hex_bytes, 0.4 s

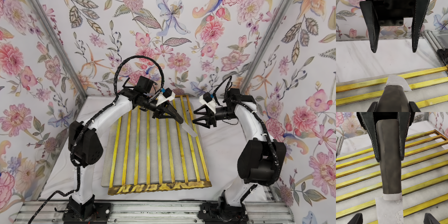R 138 568 467, -91 39 14, 21 13 97, 60. L 33 566 484, 91 38 -16, -14 -7 -99, 33. Camera 842, 1 75 66, 100 -1 0

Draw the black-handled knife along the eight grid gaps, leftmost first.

7AD9298357D27CC7EF72977A7C05D497A82EA28FFF
